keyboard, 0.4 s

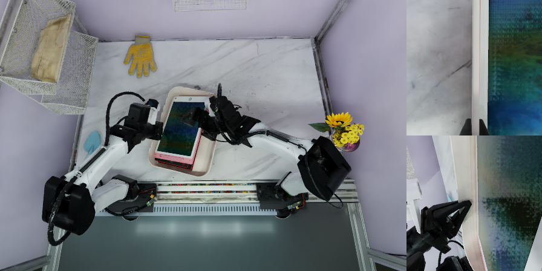R -52 777 285, -80 57 18, 54 82 -17, 96. L -195 843 300, 25 88 41, 96 -16 -25, 4. Camera 911, -1 95 30, 100 1 0

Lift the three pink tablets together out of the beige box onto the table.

R> x1 L> x4
